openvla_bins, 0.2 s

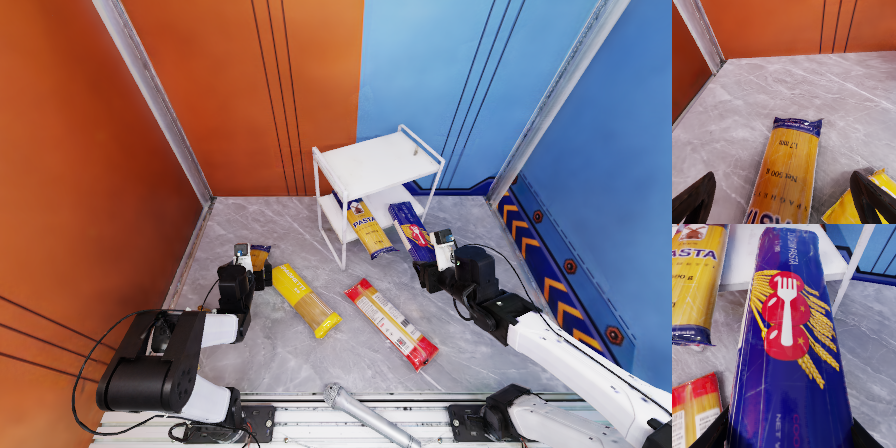R 243 100 721, -23 -27 93, 96 -22 17, 61. L -262 119 821, -14 -46 88, 99 -2 14, 96. Camera 792, -1 -65 -76

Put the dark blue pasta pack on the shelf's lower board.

128 126 130 128 128 128 55 128 128 128 128 128 128 253
